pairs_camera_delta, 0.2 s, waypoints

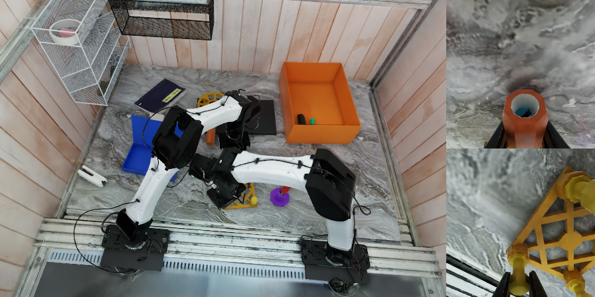R 10 165 881, 1 49 87, 79 -54 30, 19. L 38 25 1003, 0 67 74, 99 -8 8, 29. Camera 894, 1 -52 -85

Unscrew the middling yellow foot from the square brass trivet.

R: position x=+2 y=+2 z=-1 rotation rx=+0.0 ry=+0.0 rz=-1.2 grip=+20 | L: position x=+1 y=+0 z=+1 rotation rx=+0.0 ry=+0.1 rz=+0.0 grip=-10
